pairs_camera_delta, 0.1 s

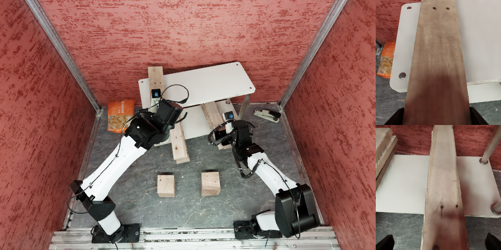R 174 21 960, -24 -36 90, 96 -26 15, 92. L -111 -42 789, -14 -36 92, 99 -11 10, 61. Camera 1005, -2 -56 -83

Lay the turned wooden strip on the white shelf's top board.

R: position x=-1 y=-3 z=+11 rotation rx=-1.1 ry=+1.3 rz=+1.7 grip=+1 | L: position x=-15 y=-13 z=-10 rotation rx=+2.7 ry=-0.9 rz=-3.6 grip=-14
